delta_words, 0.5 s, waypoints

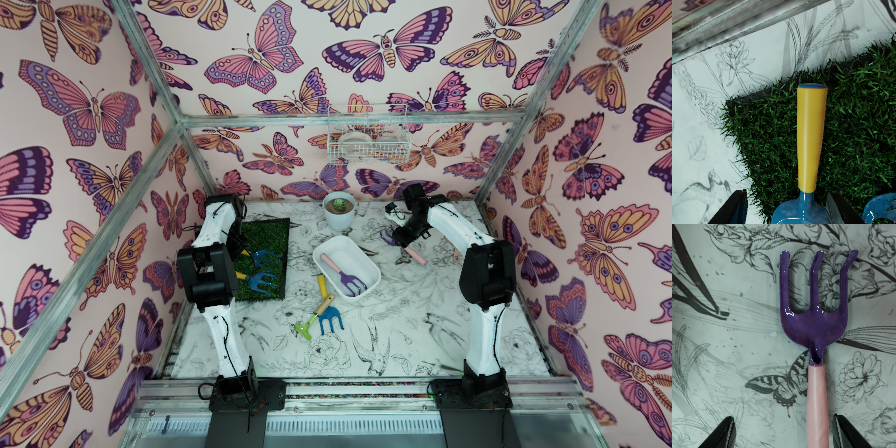R 230 797 582, -11 96 24, 78 -6 62, 53. L -362 789 484, -28 94 -20, 28 28 92, 43. Camera 905, -1 77 63, 100 1 0

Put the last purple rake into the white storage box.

R right 42 down 50 away 13 tipnear 3 ccw 3 tipleft 1 open 1 L right 0 close 1
